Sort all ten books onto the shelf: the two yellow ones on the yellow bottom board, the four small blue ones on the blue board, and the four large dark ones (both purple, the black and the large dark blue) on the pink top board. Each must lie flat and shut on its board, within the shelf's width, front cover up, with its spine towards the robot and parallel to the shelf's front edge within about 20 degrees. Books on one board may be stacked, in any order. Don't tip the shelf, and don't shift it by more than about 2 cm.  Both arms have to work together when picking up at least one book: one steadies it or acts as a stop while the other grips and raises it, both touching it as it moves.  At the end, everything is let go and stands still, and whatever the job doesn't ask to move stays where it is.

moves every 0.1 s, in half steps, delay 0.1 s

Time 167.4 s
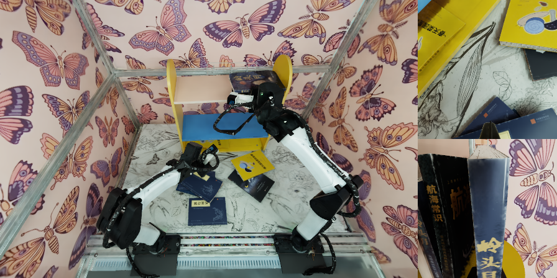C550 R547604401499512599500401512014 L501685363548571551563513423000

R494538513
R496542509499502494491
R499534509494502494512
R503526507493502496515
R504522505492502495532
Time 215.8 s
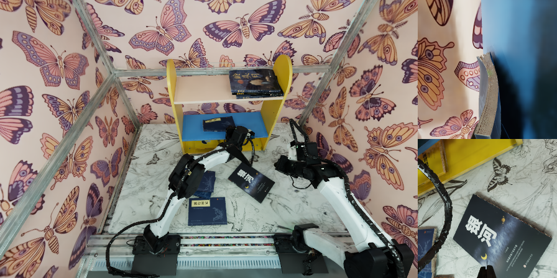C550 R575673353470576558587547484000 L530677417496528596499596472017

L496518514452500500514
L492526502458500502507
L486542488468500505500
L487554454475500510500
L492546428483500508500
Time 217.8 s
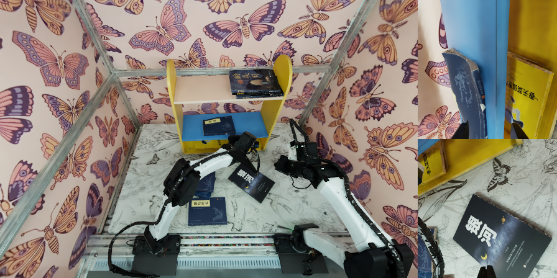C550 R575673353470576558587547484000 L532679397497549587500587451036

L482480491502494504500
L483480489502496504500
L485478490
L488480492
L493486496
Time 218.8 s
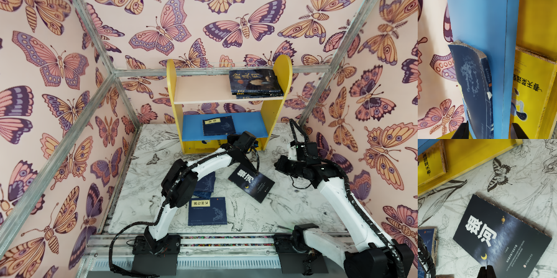C550 R575673353470576558587547484000 L530676396495548588500588452036

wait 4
R473498516492494502500 L484504480
R449496531486488503500 L466510457500504500500
R427486546484482506500 L455512442
R443476539491488506500 L473496461506504494500
R442474534493490507500 L479492467508504491507
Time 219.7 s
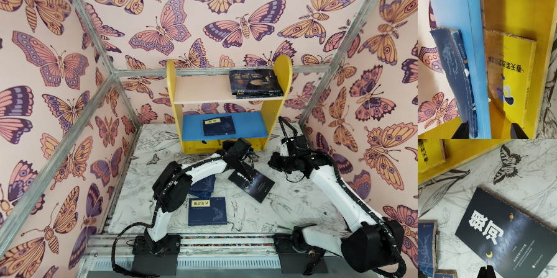C550 R568676358467581548588545486000 L522680387494550586496586449036

R433484530490488508500 L474500464507506493507
R416490534486484507500 L461510450505506496500
R435492527488488507500 L475504465505506496500
R435494522488490507500 L480500465508506495500
R430498519487490506500 L476504460508506495500
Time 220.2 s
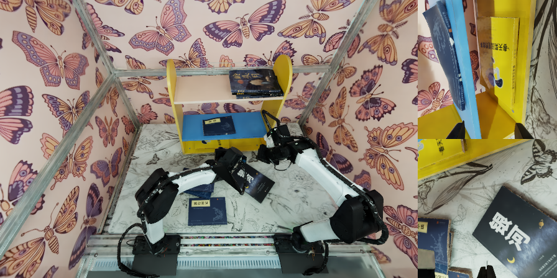C550 R556676364462584539589545490000 L514681378496549587495587451042

R413502524485488505500 L463514447504506498500
R431502517488490504500 L474508464504506498500
R433508511488492504500 L474504466505504496507
R432510508486492503500 L472508463507506497507
R415514514485488505500 L461518446504506501500
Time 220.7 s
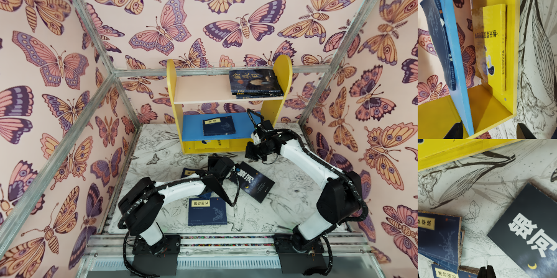C550 R542679369460587529590544492000 L506683367500548588495588452047

R432512508488490504500 L473510461504504501500
R435518501486492503500 L474508464506504499500
R433518497486492503500 L470510461
R416522500484490502500 L457520448502504501500
R432520498486492503500 L469512463
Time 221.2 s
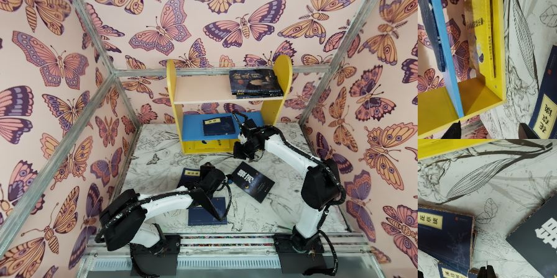C550 R529685371459589519590543495000 L497685356504546589493589454048

R436526492484492502500 L467512462502502501500
R437528487486492500500 L462520456501502503500
R427530488486490500500 L454528446499504504500
R435526486487492501500 L462524459
R447526482487494501500 L468522465
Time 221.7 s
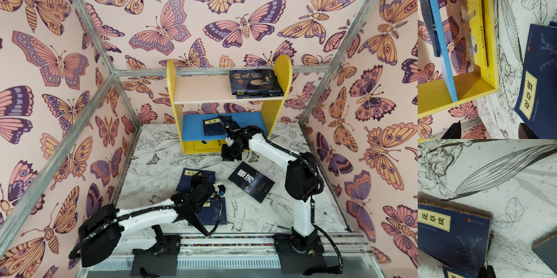C550 R515692371459591509591542498000 L489687345508544589493590456048

R458520484488496500500 L472522470498500506500
R460514488490496501500 L472526470498500506500
R463514488490496501500 L473524475497500508500
R469512485490496501500 L477520480497498508500
R474510485490496501500 L481520485496498507500
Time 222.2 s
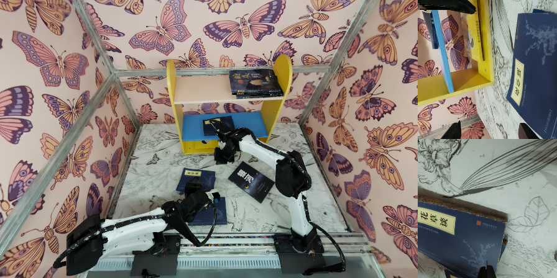C550 R508697369460591504591540500000 L484688339510543590493590458048

R477508487493498500500 L483520486496498507500
R477506487493498500500 L483520486496498507500
R477506487493498500500 L485520486497498508500
R476506489493498500500 L484520487497498508500
R480506490493498500500 L487518491497498508500
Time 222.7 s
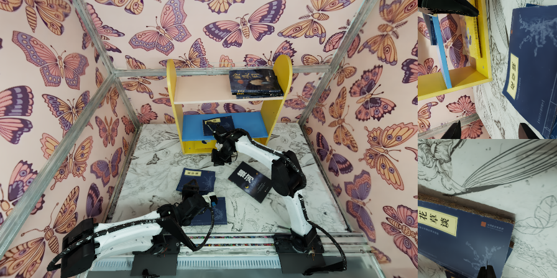C550 R505699368460592501592540500000 L482688336511543590493590458048

R486502488494498501500 L489516495497498508500
R490500489 L494514498497498508500
R492498490 L496516499497498508500
R492498490 L497516501496498507500
R492498490 L497514501496498507500
R493498493 L497510501
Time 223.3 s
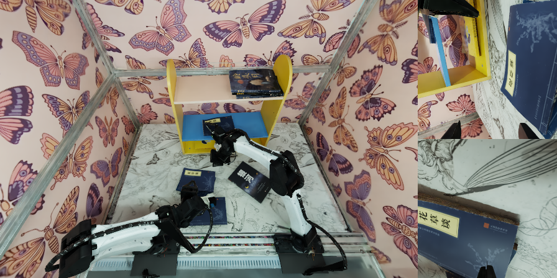C550 R504700368460592500592540500000 L481689335511543590493590458048

R494498494 L497506501
hold
hold
hold
L502498501
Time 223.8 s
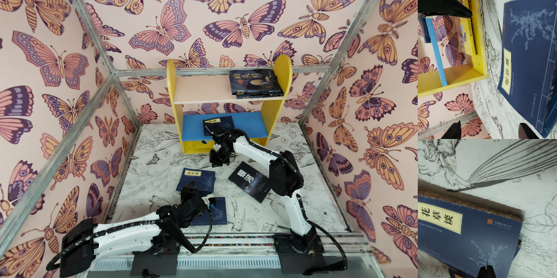C550 R503700367460592498592540500000 L480691335510544589491590457048

L503496502
L503496502
L503494502
L503494502
L503494502
